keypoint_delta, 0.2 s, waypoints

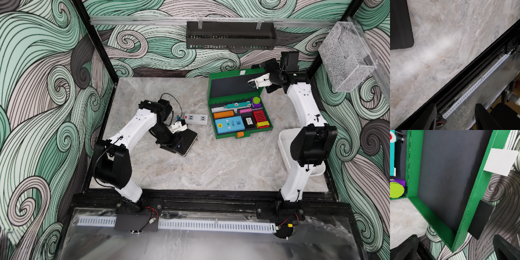R 312 700 703, -20 63 75, -35 -76 55, 90. L -80 805 366, 47 82 -32, 74 -57 -36, 45. Camera 956, -1 86 51, 100 1 0

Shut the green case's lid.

R501500505497508486493507497 L500500500503498498496503502
